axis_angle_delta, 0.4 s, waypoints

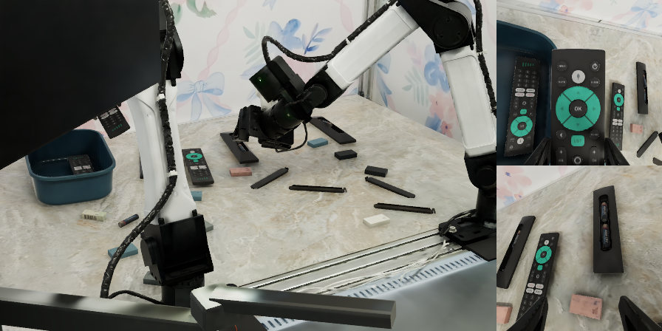R 411 -30 78, 79 10 -61, -14 -93 -33, 64. L 488 252 166, 54 -41 -74, -12 -90 42, 44. Camera -829 658 639, 80 -44 -40, -48 -88 1

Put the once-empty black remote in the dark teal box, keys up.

right position: 4.7 -2.1 -4.0; rotation: -0.98 0.08 -0.17 20.2; gripper: 6.5
left position: 4.6 7.1 -2.8; rotation: 1.00 -0.07 0.02 26.7; gripper: 3.0
